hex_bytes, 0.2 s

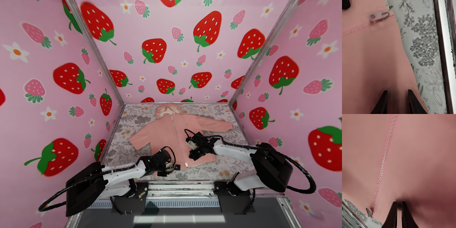R 140 768 239, -41 91 -2, 77 36 52, 9. L -12 773 164, 49 87 10, -7 16 -98, 30. Camera 799, 0 77 64, 100 0 0

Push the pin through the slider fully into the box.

80380A8007E97F87FFEDA7F67FA7FC800800800B16
